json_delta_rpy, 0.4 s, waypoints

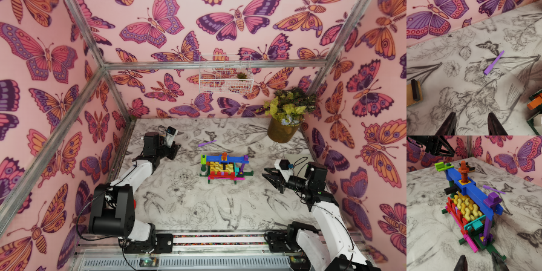R 236 -205 182, 56 78 -29, 82 -58 2, 23. L 410 206 160, 72 -44 -53, -53 -85 -1, 36. Camera -120 61 885, 63 1 -78, -1 -100 -2

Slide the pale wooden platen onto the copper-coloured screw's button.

{"right": {"position": {"x": -8.7, "y": -0.3, "z": 0.8}, "rotation": {"roll": 1.0, "pitch": 0.4, "yaw": 5.6}}, "left": {"position": {"x": 34.0, "y": 54.2, "z": -31.5}, "rotation": {"roll": -0.8, "pitch": -1.2, "yaw": 14.6}}}
